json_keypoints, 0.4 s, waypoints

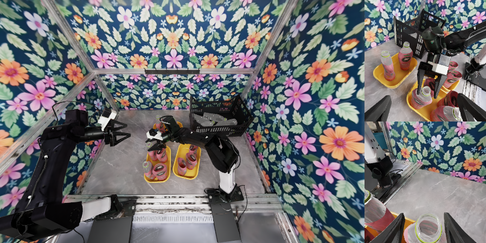R 273 111 200, -27 93 -25, 96 28 0, 53. L 289 190 347, 31 -86 -40, -87 -43 24, 85. Camera -56 -50 803, 63 -7 -78, -11 -99 0
{"right": {"points": [305.8, -0.4, 229.6, 238.4, 101.1, 199.7, 308.6, 121.4, 199.5]}, "left": {"points": [250.8, 293.8, 394.6, 242.8, 167.7, 359.9, 334.2, 212.8, 334.3]}}

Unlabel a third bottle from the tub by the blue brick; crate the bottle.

{"right": {"points": [305.1, 6.3, 221.7, 267.6, 116.4, 190.7, 287.0, 121.2, 190.6]}, "left": {"points": [255.2, 292.8, 397.4, 247.1, 166.8, 361.6, 339.7, 212.6, 336.9]}}
